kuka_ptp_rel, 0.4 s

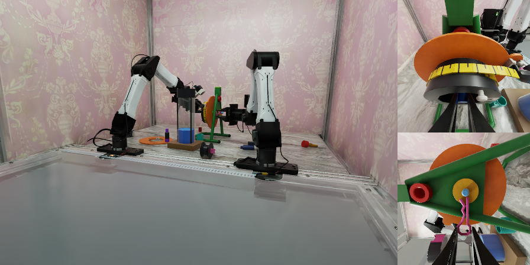R joints 20 107 31 80 -52 94, 322 -46 150, 31 95 0, -3 1 -100, 23. L joints -13 119 91 -40 68 68, 396 53 153, -7 -93 -36, -100 8 -2, 16. Camera -796 -343 273, 92 33 -19, 34 -94 0

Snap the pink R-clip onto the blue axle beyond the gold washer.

R: PTP_REL {A1 0.39, A2 0.18, A3 0.07, A4 -0.04, A5 0.47, A6 -0.02}
R: GRIP(0.0)
L: GRIP(0.0)
